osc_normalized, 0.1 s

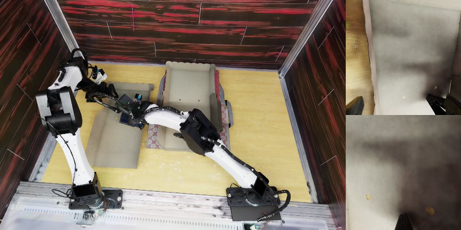R 360 214 16, 38 41 -83, -8 -88 -47, 0. L 443 308 83, 16 -40 -91, -8 -92 39, 89. Camera -173 2 889, 54 0 -84, -2 -100 -1

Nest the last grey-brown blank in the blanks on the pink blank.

[0.003, 0.002, 0.006, 0.000, 0.000, 0.000, 1.00, -0.006, 0.016, -0.006, -0.004, -0.003, 0.003, -0.91]
